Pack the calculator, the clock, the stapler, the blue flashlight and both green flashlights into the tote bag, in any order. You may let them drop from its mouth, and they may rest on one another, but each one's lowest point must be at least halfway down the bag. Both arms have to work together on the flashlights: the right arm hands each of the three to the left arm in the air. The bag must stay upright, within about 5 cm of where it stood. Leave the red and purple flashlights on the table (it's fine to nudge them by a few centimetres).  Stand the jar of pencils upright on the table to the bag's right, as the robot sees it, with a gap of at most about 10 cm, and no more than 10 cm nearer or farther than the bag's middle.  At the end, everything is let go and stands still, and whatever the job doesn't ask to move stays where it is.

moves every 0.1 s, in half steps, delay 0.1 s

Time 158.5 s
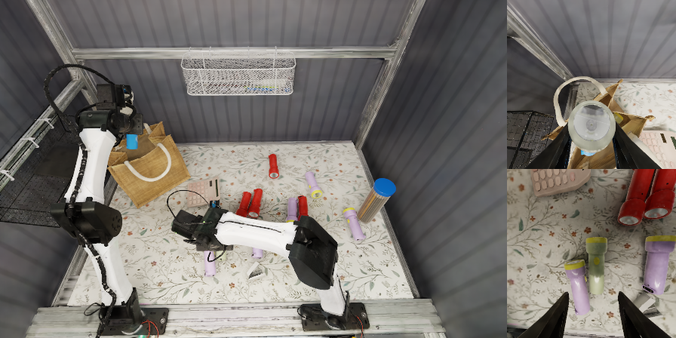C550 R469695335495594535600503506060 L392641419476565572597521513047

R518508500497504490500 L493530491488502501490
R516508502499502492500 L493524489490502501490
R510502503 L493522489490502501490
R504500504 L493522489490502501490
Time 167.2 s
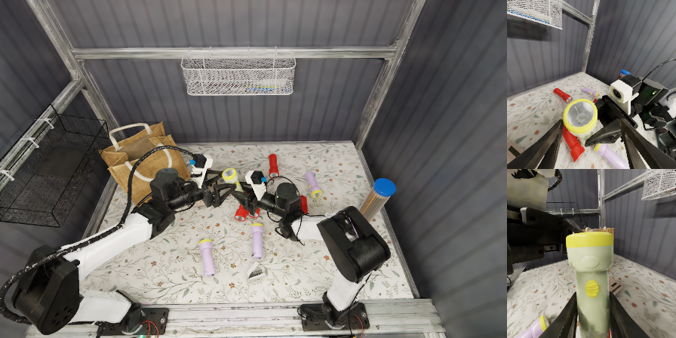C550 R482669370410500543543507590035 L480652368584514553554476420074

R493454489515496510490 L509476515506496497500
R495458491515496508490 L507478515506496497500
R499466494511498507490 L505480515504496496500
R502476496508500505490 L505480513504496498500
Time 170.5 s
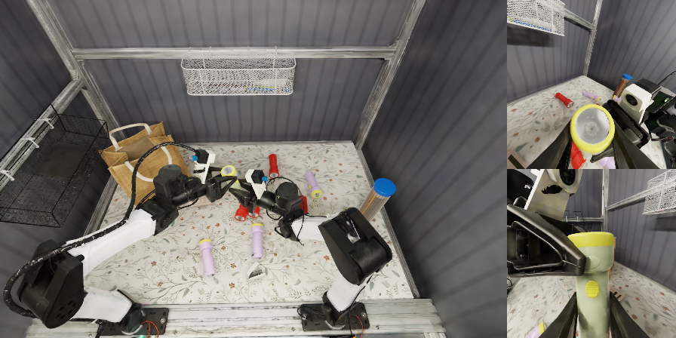C550 R481663369409493541541502591035 L482650371583512554555476420045

R496498500 L502496502
R496498500 L502496502
R496498498 L500496502
R496498498 L500496500
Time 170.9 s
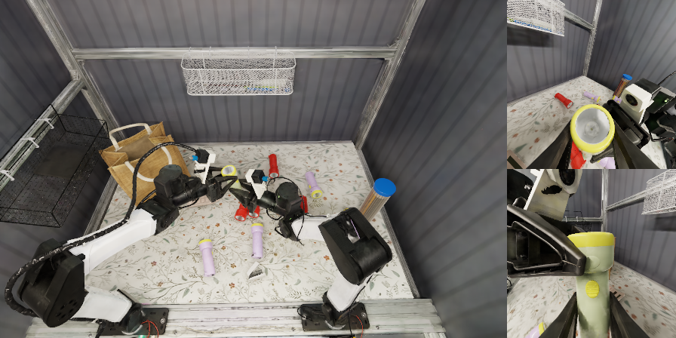C550 R481663369409493542542502591035 L482650371583511554555476420045

R496498498 L500496500
R496498498500498500528 L500496500
R496498498500498500528 L500496500
R519498488500498500525 L475480485
R546498485 L447462472500498502490
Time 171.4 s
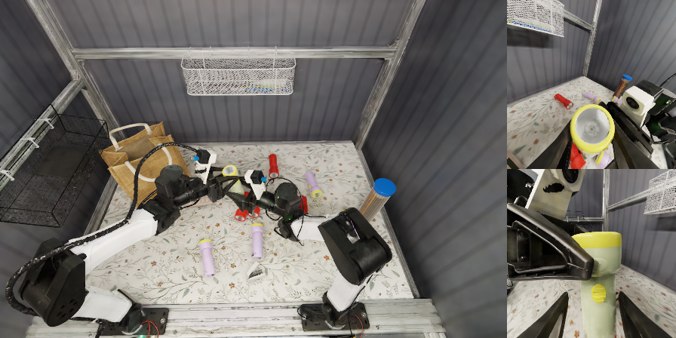C550 R480663368409493541541502591062 L483650371583511554555477420045

R578506462 L400442480495484512490
R598512448 L362430490490468521490
R588520431 L347440524480450534490
R568520425 L348462553471438543490
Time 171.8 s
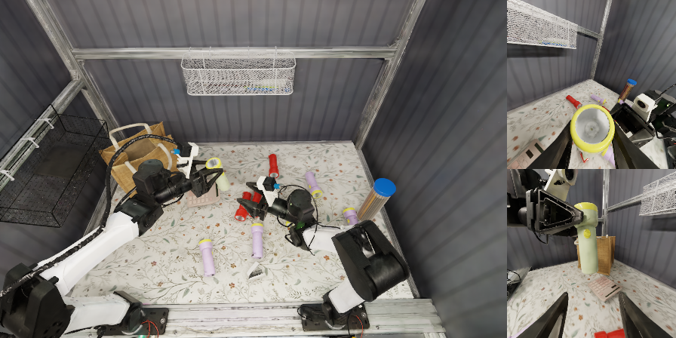C550 R491663361409493542542501591062 L469637371576511564565480427045

R545522430 L346494573461428550490
R534522441 L339524578452420553490
R526518460 L333540581448418553490
R523516474 L327540575448418553490
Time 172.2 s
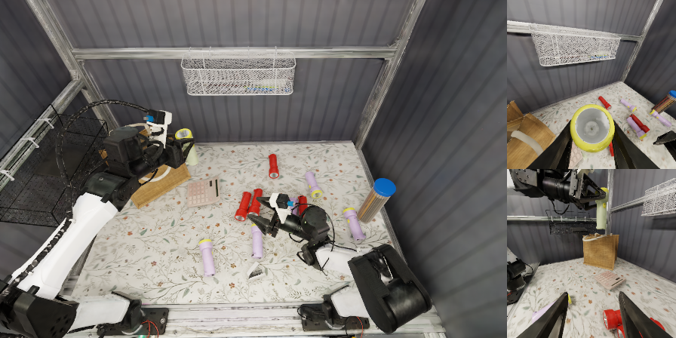C550 R498666349408493540540500592062 L448623385545527585589490456045

R517512490 L320532570453424549490
R514512499 L319526564457430546490
R512508505 L317532560462440538490
R512510505 L321536558464450533490
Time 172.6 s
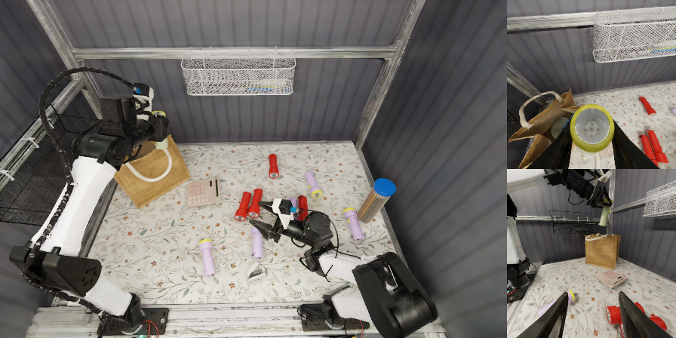C550 R499666346408492539539500592062 L420619404499545589600508497045

R510510505 L338554552465462527490
R510510505 L356562550466472521490
R508510505 L405588528463484512490
R506506503 L444606514461492506490
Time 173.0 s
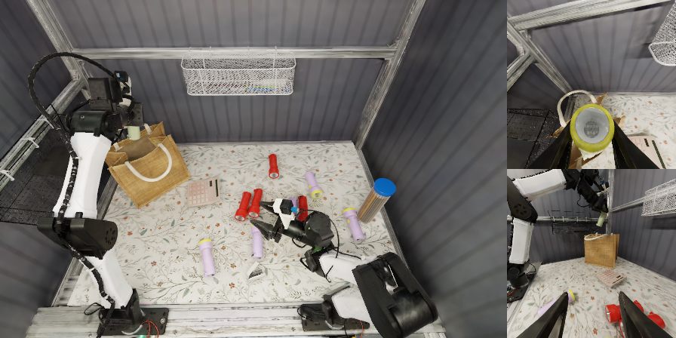C550 R500667346409492540540501591062 L396624417477552583597519515045

R502504502 L474616495460498502490
L489612493462502500490
L489602493466500499490
L489594493468500499490
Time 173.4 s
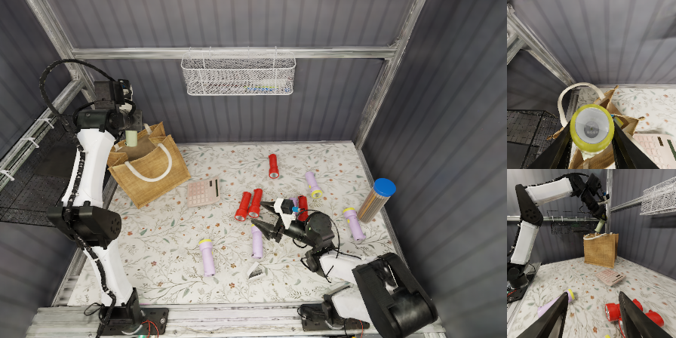C550 R501667347409492541541502591062 L394635418476560576597522514045

L491574489474500497490
L492556483478500498490
L490542479482500498490
L490536481484500498490
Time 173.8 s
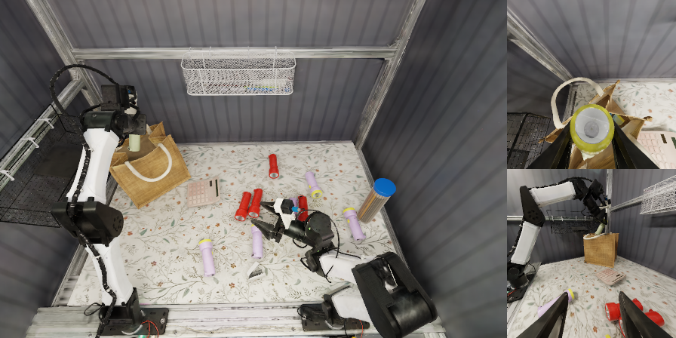C550 R501667347409493541541502591062 L394641420476564573597522512045

L490536481484500498490
L492532481484500498490
L496530481486500497490
L495520485490500497490
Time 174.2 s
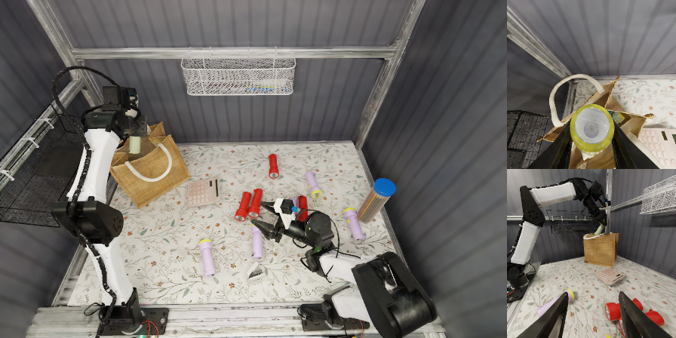C550 R501667347409493541541502591062 L394644418476567570597523511045

L497512492
L498500496
L502492498
L502492500
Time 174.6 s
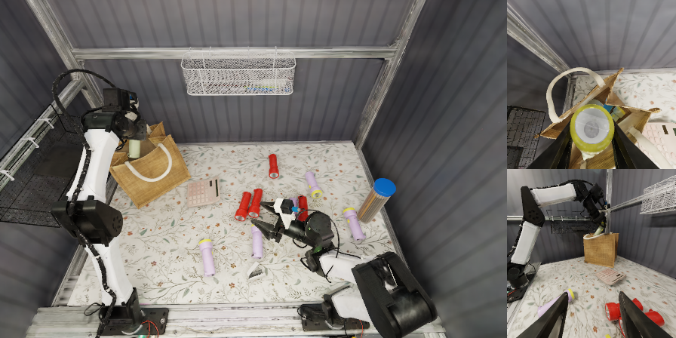C550 R501667347409493541541502591062 L393646417476570567597523510045

L502492500
L500492500
L500492500
L500492500
L500490500
L500492500
L500492500
L500492500
L500492500
L500492500
L500492500
L500492500
L500492500
R522494504493512493500 L500492500502500500533
R543490508483522488500 L500492500502500500533
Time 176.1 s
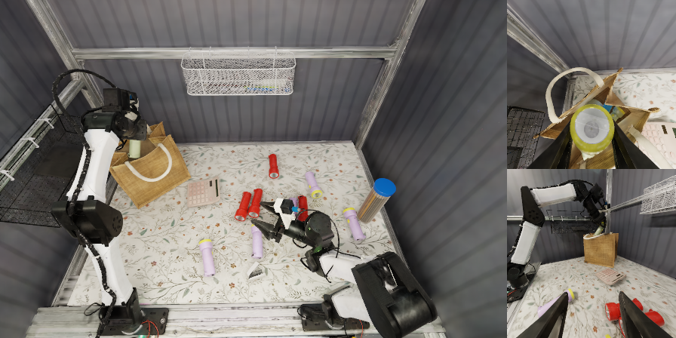C550 R501668347409493541541502591062 L393647417477570567597522510047

R575482514468540479500 L500492500502500500528
R596490526453554469500 L500494498
R611512532433564463500 L507484469504504502500
R621540533420568458500 L516474441506508503500
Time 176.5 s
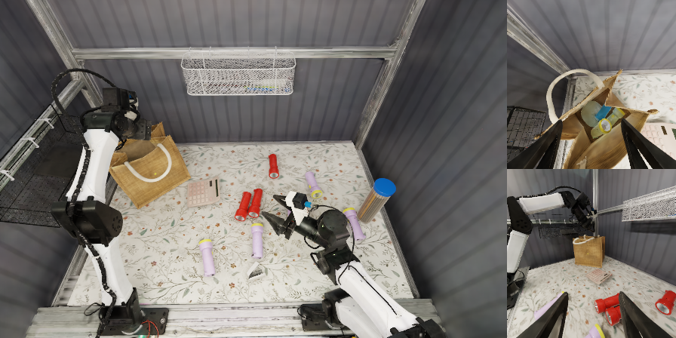C550 R512655347417497556556501583062 L393645417477569568597522510077

R632560530410574457500 L550480405501534510500
R637558518410574455500 L582486392500558518500
R636548506416572457500 L617514397491582525500
R635544500418570457500 L636538411485596531500
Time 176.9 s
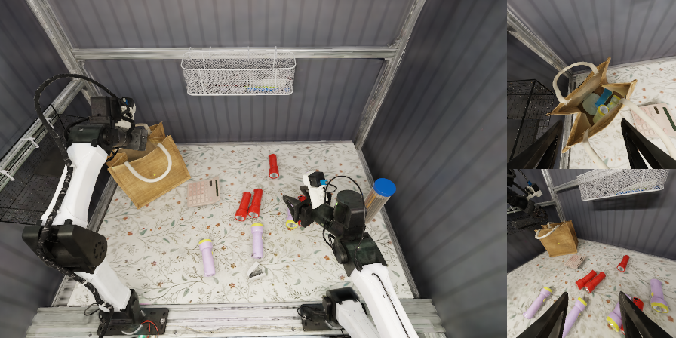C550 R532651355448535578585513551062 L401639397486567573596529492077

R627542493426566460500 L639564422478602534500
R620534486433560463500 L637586418474604536500
R603526480447550468500 L636598407472606537500
R589518479455544473500 L635600397472606537500
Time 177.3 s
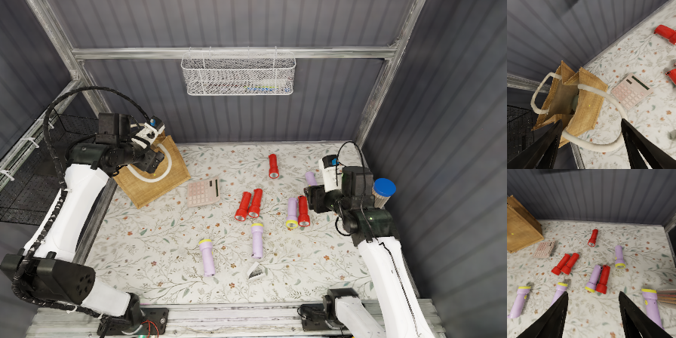C550 R547653358476563574597509523062 L420643386508570571578540452077

R567510477466534480500 L634604389472606537500
R554504479475528485500 L630610385470606537500
R536506480483520490500 L627618382470606539500
R524504482489514493500 L623624380468604539500
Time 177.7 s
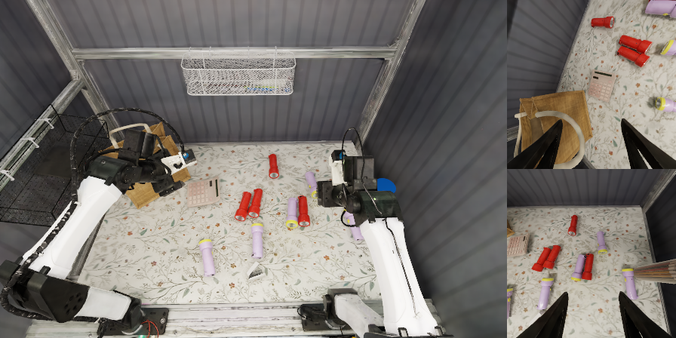C550 R556654357494575565600502507062 L442653371528578555535545418077

R514502485494508497500 L619626378468602539500
R511498489496506498500 L615628377468602541500
R509496491 L613638379465600543500
R509494493 L607642376465600545500
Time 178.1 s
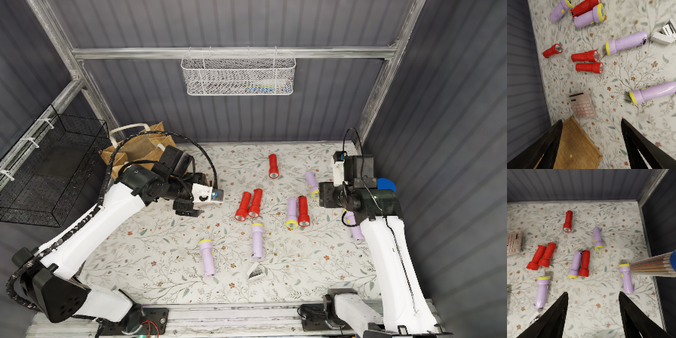C550 R557655356497578563600501504062 L463665354537587532481541411077

R507494495 L603638374465600547500
R504496496 L599630374467598547500
L593612381469594543500
L584602388472588539500
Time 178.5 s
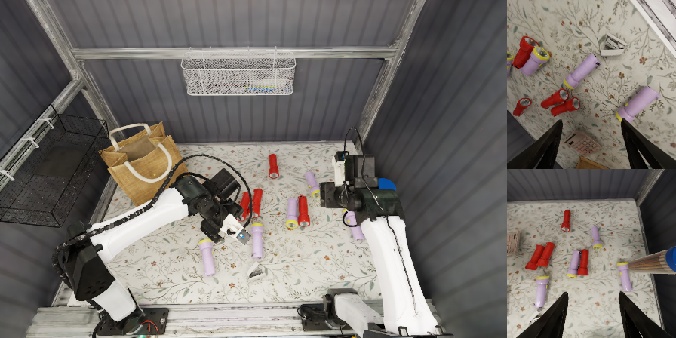C550 R558654355498578562600500503062 L487684335526596503428522435077

L560588402474576536500
L543582412474566536500
L518568427477550532500
L502558438479538530500
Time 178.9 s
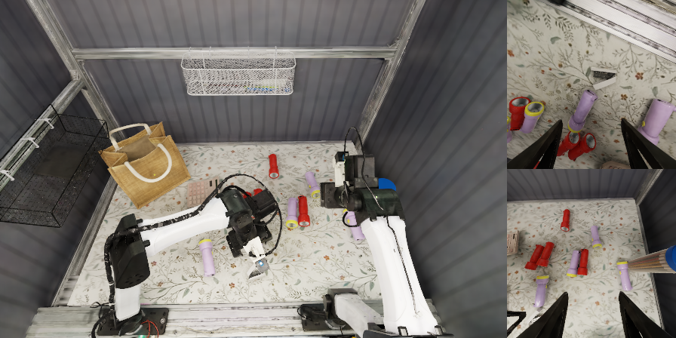C550 R558654355499578562600500502062 L500692326517598493409513461077

L483546452479524526500
L474536463481514524500
L469534469482506522500
L469536469482504522500
